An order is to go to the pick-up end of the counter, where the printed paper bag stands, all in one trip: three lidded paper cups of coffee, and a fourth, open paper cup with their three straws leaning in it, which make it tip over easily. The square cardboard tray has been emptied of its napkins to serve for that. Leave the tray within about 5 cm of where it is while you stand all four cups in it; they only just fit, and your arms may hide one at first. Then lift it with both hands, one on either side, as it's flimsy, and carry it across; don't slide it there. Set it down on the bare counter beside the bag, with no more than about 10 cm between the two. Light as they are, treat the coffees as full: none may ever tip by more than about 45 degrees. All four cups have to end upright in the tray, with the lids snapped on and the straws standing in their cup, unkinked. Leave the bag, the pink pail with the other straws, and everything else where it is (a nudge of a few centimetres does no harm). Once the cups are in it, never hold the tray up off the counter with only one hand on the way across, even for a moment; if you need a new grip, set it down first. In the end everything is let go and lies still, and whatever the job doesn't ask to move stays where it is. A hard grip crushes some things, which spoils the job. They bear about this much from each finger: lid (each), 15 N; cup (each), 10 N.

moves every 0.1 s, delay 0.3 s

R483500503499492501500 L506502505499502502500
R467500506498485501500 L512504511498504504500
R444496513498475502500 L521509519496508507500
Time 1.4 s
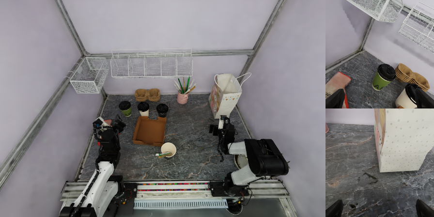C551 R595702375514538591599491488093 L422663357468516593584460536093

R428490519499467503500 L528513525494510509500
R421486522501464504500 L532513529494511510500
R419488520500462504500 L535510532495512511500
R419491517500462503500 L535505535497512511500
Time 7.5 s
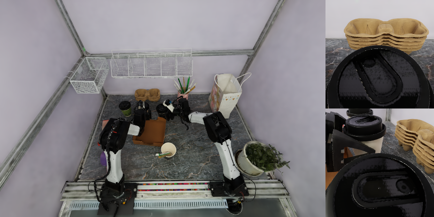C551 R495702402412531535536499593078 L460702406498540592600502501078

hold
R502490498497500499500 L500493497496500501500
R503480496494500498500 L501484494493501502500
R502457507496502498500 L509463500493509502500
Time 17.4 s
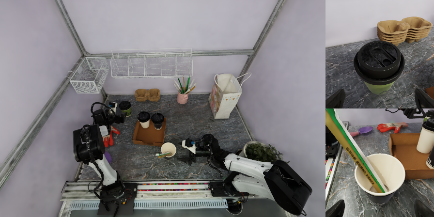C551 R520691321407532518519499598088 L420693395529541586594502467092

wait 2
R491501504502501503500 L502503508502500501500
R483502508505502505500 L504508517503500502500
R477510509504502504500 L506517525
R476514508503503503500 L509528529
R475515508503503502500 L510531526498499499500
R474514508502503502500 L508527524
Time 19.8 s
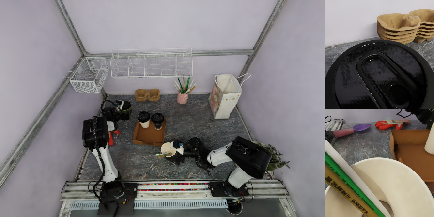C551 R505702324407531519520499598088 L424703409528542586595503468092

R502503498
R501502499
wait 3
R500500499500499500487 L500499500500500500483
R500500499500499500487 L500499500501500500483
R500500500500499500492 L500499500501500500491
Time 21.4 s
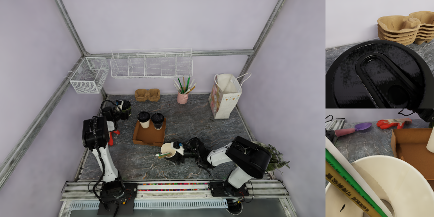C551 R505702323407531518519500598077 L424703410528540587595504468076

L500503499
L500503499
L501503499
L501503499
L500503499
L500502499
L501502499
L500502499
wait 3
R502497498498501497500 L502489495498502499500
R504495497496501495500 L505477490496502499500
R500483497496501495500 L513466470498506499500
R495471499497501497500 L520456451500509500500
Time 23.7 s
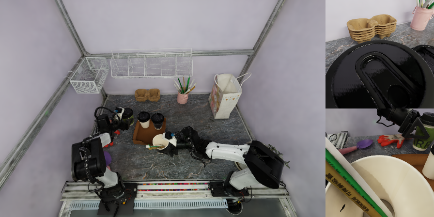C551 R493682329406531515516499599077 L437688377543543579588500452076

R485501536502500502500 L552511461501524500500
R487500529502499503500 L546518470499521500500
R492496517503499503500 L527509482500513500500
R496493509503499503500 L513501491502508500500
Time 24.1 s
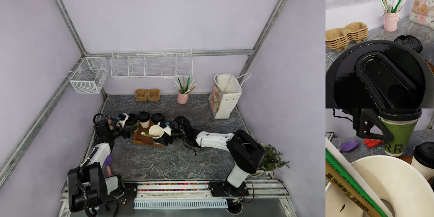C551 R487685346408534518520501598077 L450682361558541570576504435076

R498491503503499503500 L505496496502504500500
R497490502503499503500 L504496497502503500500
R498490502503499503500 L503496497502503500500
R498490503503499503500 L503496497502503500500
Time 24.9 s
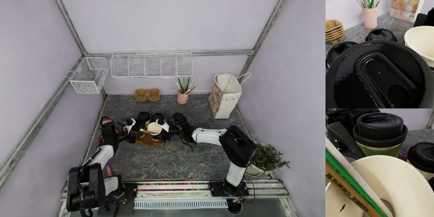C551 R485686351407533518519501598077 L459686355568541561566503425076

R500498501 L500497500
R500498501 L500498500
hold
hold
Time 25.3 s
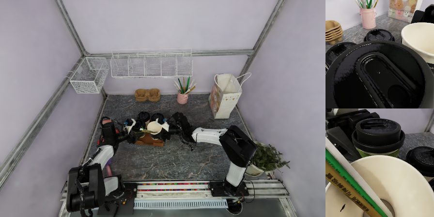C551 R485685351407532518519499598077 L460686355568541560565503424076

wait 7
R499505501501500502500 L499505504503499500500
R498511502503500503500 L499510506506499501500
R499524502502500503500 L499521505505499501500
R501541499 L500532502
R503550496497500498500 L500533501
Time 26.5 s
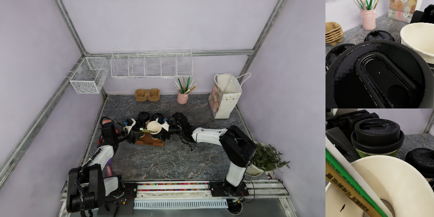C551 R484684352406530519519498598077 L460685355568540561565505424076

R504546495496500497500 L499530501501499500500
R504536496496500498500 L499527499499499500500
R505532496496500498500 L499527497497499500500
R505527495496500497500 L499519497
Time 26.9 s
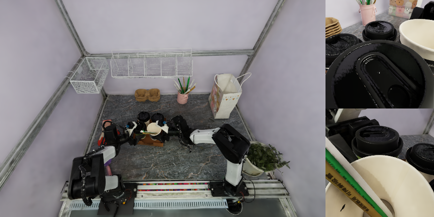C551 R483692353406528519519496598077 L460694356569539561565505424076

R506523494496500497500 L499513497
R506519495496500497500 L499507498
R506518495496500498500 L499507497
R506519495496500497500 L499508497
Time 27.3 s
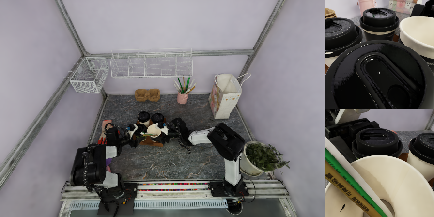C551 R483697353406529519519496598077 L460701356569540560565503424076

R506519495496500497500 L499506498
R505517495496500497500 L499503500
R503511496497500498500
R501504498
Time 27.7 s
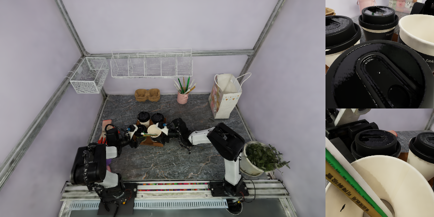C551 R483697353406529519519496598077 L460702355569540560565504424076

hold
hold
hold
R500500499500500500511 L500501500500500500511
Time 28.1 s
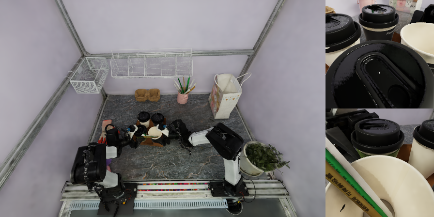C551 R485701352407532518519499598077 L460702355568541561565503424076

R500500499500500500511 L500500500500500500511
R500500500500500500507 L500500500500500500506
hold
hold
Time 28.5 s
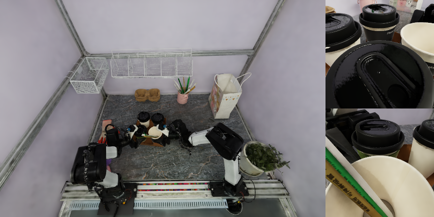C551 R485701352407532518519499598084 L460702355568541561565503424083

hold
R514496496498500499500 L495500489497501499500
R529492493496500498500 L491500479493502498500
R541488492489506497500 L485495472492502497500
R545482494483512496500 L485491469492502496500
R540486494476516496491 L484493468487498495495
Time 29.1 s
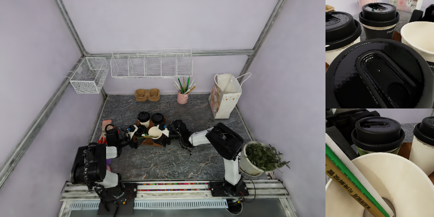C551 R487702351407533518519500598087 L459702354568542561566502425087

R536494494472520495491 L484496469483494493495
R533502497469522493490 L481497471477490492489
R531506498467524491494 L479498473473487491492
R526505502468525491491 L479495483470488493489
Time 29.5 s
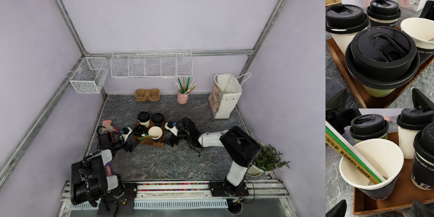C551 R500698350411538523531514594081 L451701347565546561570496429083

R521503505468526491494 L481495492467491495493
R514499510470527492490 L483493504464495498491
R508494514471527492493 L483494510462497498494
R505493515472527492490 L487495513462497499490
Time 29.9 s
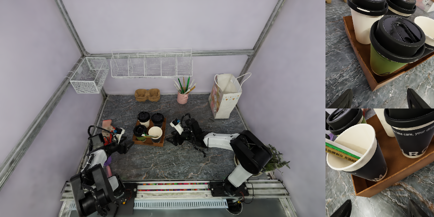C551 R508700348420553528552538577070 L442699342559556559579477443070

R503496513471527492493 L493496513461497499493
R503503511469526491490 L501498515460496498490
R503509507468526490493 L505499517460495498493
R501507506469524490490 L513502520460494498490
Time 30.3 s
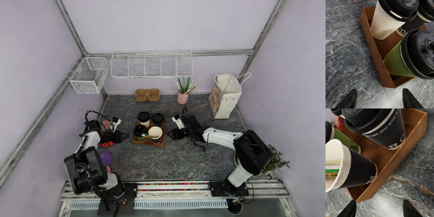C551 R510697354430565531570552548057 L435695350556572541581462455058

R500503506470524491493 L518503522461494499493
R497498507477519494493 L520504522469495499492
R495496508483515496500 L519504520476496500495
R498498502489509496500 L512502506483496499500
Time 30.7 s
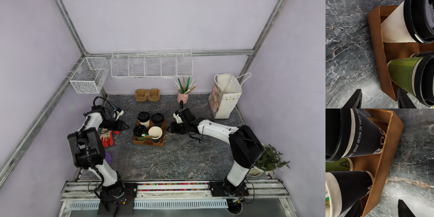C551 R509698359442577527581557513044 L436694362555582517582450472045

R500499499494505497500 L506499497488497499500
R502499496497502497500 L503498490491497499500
R501498497498501497500 L502497491493498499500
R501498498 L501497493495499499500
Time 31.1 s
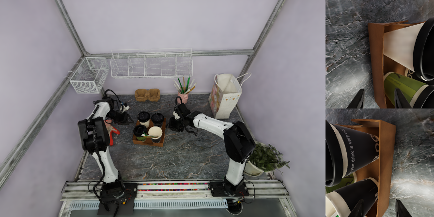C551 R507697362446581522582556492040 L441696371555584503583446483039

R500497498 L501497494495499499500
R499497499 L501497495496500499500
R499498499 L501498497
L501500498
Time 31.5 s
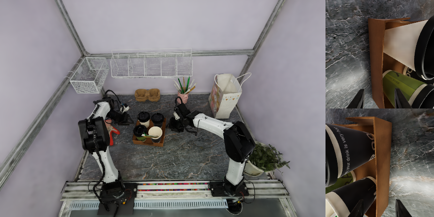C551 R507697362448583521583555489040 L441696369555583501583445486039

L500502498
L500501500
hold
hold
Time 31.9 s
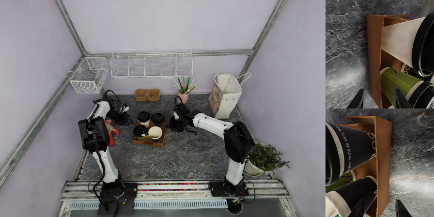C551 R507697361449583521584554489040 L442695368556583498582445488039

hold
R491508505502500501500 L506510506503500501500
R482517510503500502500 L513521512505499501500
R479524511503500502500 L518529510504499501500
R480525510502501502500 L520532506
R485520509502501502500 L516529503500500500500
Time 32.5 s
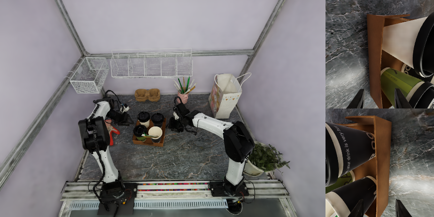C551 R506698361449584521584553490040 L442696369556583499582445488039

R488517508502501502500 L513527500499500500500
R491509507502501502500 L508519499
R494503506502501502500 L505512498
R496497505502502502500 L503506499
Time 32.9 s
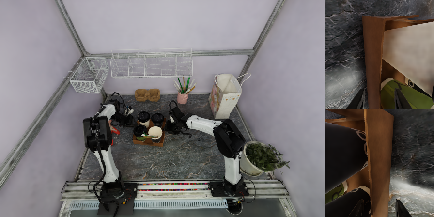C551 R501708362450585519585552490040 L448704370555583499582445487039

R497495505502502502500 L502505499
R497496505502501502500 L502505498
R497496504 L502505497
R498496504 L502503498
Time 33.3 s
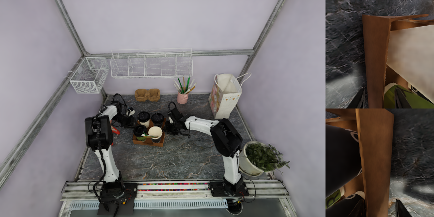C551 R500710363450585519585552490040 L449707370555583499582445487039

R499497503 L502501499
R500498501
hold
hold
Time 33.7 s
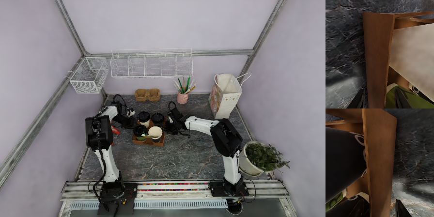C551 R500710364449584521584553490040 L449708369555583498582445487039

hold
hold
R501500500500500500471 L499499500500500500472
R501500500500500500471 L500499500500500500472
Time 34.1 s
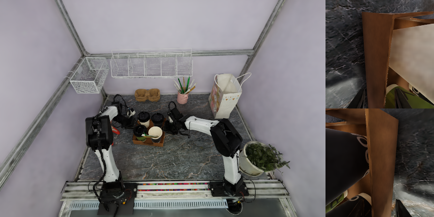C551 R499710364449583521584554491040 L450709369555583498582445487039

R501500500500500500485 L499499500500500500485
R502500500499501500495 L497501500500500501495
R502500500499500500495 L497501500500500501495
R502500499499500500495 L497501500500500501495
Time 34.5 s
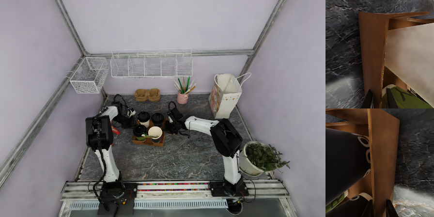C551 R499709364448583521584554491016 L450708369556583498582444487016

R501500499500500500505 L498501500500500501505
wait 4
R503494497498500499500 L500492497498500501500
R506488495497500497500 L502484494497500501500
R508477495497500498500 L505473496
R510466496 L507463498
R519461499501500500500 L518459504501499498500
R528460503503501502500 L528458509504498498500
R543470503504501502500 L543468511505498497500
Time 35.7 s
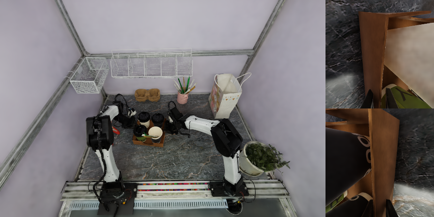C551 R500708363450585519585552489016 L451707368554584495583446488015

R553480502503501502500 L553477513505499497500
R558488501502501502500 L558484512503499497500
R559491501501501502500 L558486513503499497500
R558492501 L559487513503500497500
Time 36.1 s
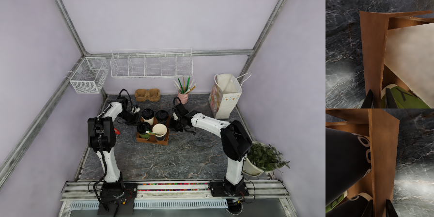C551 R509700362451585521585552488015 L461699369553584495583446486015

R559494499501501502500 L560489513502500496500
R560496497500502501500 L561493512500501496500
R561498495 L561495510499501496500
R560498496499502501500 L560494509499501496500
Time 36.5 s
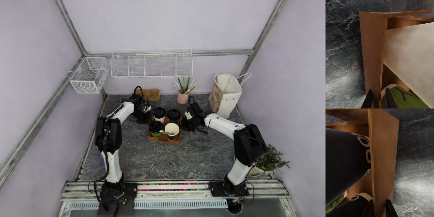C551 R528698363451584523584552487015 L480697370552585495583448482014

R559498495 L559494507499501496500
R559498495499501501500 L559494506498501497500
R559497494499502501500 L560494505498502497500
R557497495499502501500 L558494505498502497500
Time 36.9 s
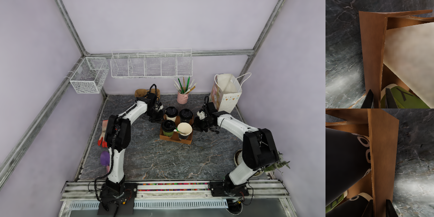C551 R548698363452584525584552484015 L500697372552585493583448479014

R555497495500503502500 L555494504498502497500
R546502499501502502500 L547498505499502496500
R537506503502502502500 L540502507500502495500
R523515504 L525511506500501495500
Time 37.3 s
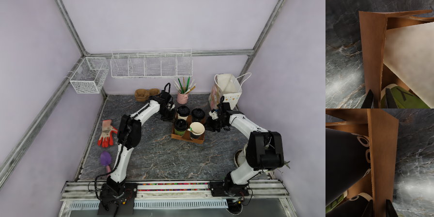C551 R568698363454584527583552481015 L520697374552585491582448476014

R514524505501501503500 L516518506500500495500
R506527504500501503500 L508521504499500496500
R505527503500501503500 L507523503498501496500
R505522502499502502500 L506519502498501496500
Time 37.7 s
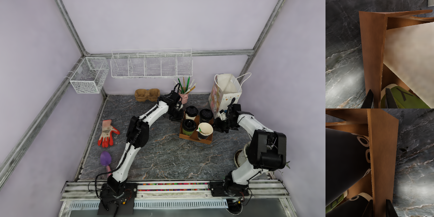C551 R579700363455584530583551479015 L532699375553584492580447473014

R504519500499501503500 L504516500498501497500
R503513499499501503500 L503509500498500497500
R503509500499501503500 L503505500498500496500
R503506501 L503502501498500496500
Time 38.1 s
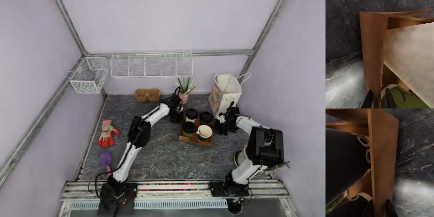C551 R580707363455584529583552479015 L532706375552585491581447474014

R503505501 L503502501498500496500
R503504501 L503501501498501496500
R503504501 L503501501498501496500
R502504501 L503501501498501497500
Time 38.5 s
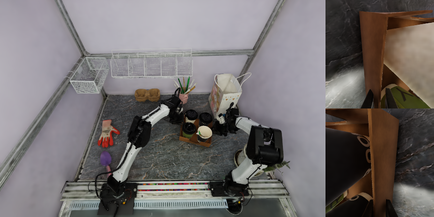C551 R580709362455584529583552479015 L532708375552585491581447474014

R502503500 L502501501499501497500
R502502501 L502500501499501497500
R502502500
R501502500
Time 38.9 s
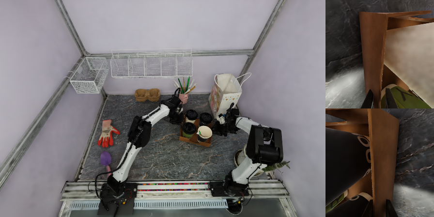C551 R580709362453584528582553478015 L533708375553584490581447475015

R501502500
R501502500
R501502500
hold
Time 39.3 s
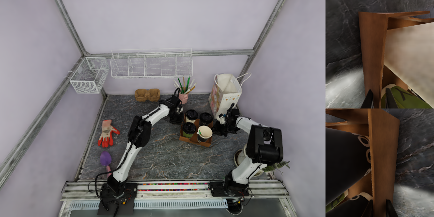C551 R580709362453583529581554478015 L533708375554584489580445475015

hold
R500501500 L500500500500500501500
R499500499 L499500500501499502500
R499500499500500500524 L499500499501499502524
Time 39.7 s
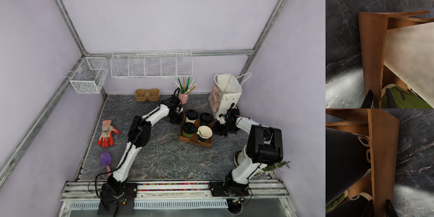C551 R580709362452583529581554478016 L533708375555583489579445475015

R499500499500500500524 L499500499501499502524
R498500498499499500514 L499500499501499502514
R493500496 L499501499501499503500
R493500495 L499501499501499503500
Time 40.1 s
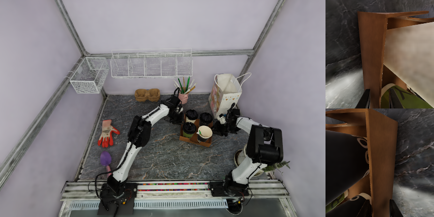C551 R581709363453583530581554477031 L533708375555583489579444475031

R494499495 L498501500501499503500
R495491490497498500500 L494493498500499503500
R496483485495498501500 L491484494498499504500
R502471484496497501500 L486473494498500503500
